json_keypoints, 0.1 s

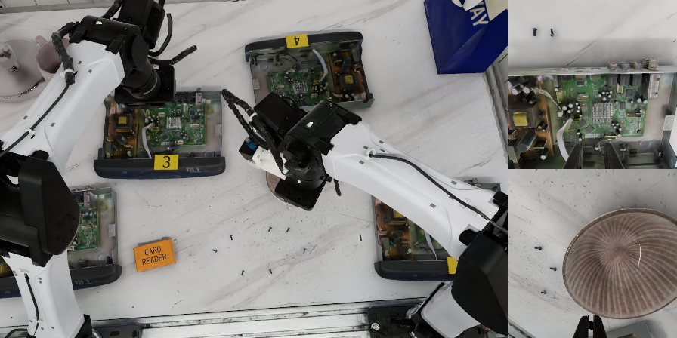R 241 -97 103, -1 -1 -100, 85 -53 0, 4. L 435 159 102, 15 -4 -99, -5 -100 3, 18. Camera 39 -1 833, 32 -2 -95, -7 -100 0
{"right": {"points": [242.1, -95.5, 222.9, 230.6, -90.5, 103.0, 250.8, -103.2, 102.9]}, "left": {"points": [416.8, 164.0, 220.0, 434.0, 140.1, 102.2, 436.0, 177.7, 100.9]}}

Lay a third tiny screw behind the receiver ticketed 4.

{"right": {"points": [303.6, -96.7, 231.0, 295.4, -91.3, 111.0, 309.9, -105.1, 111.0]}, "left": {"points": [361.7, 133.5, 210.1, 374.5, 110.4, 91.5, 375.2, 148.7, 90.3]}}
